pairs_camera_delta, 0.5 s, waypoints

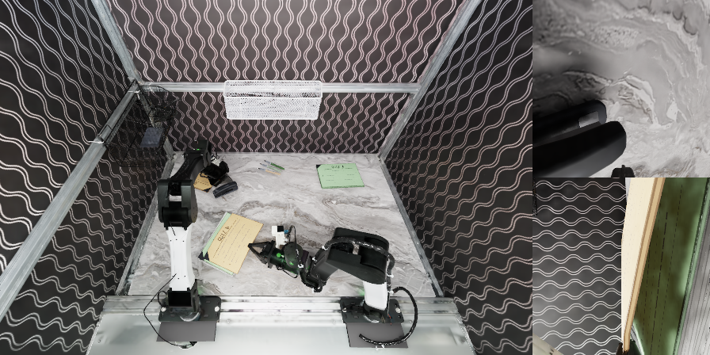R -53 251 806, -89 -24 38, 13 67 73, 3. L -167 10 1017, 51 34 79, 74 -64 -21, 0. Camera 879, 0 -63 -78

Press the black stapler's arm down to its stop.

R: position x=+46 y=-115 z=+50 rotation rx=+2.1 ry=+6.2 rz=+11.9 grip=-3 | L: position x=+0 y=+0 z=+0 rotation rx=+0.1 ry=+0.0 rz=+0.0
